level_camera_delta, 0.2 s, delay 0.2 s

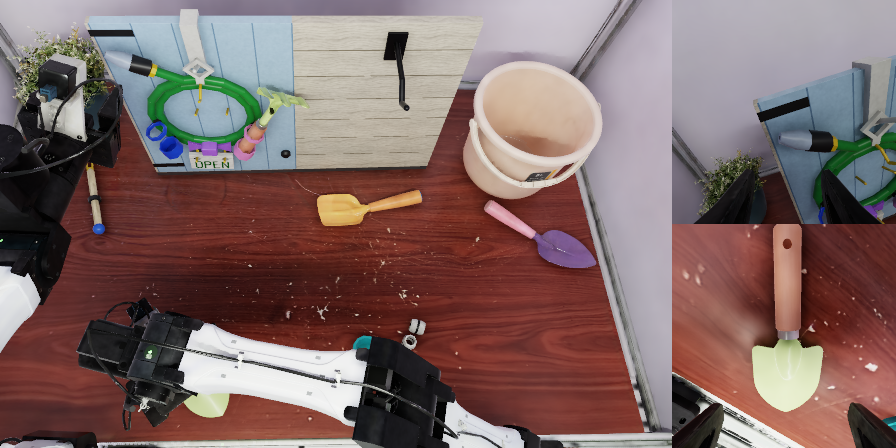R -171 788 133, -7 99 10, 77 -1 63, 87. L -281 529 445, 14 4 99, 96 24 -15, 50. Camera 861, 5 90 44, 100 -5 0

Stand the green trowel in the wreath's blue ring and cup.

R500524506499500501501 L500500500500500500501
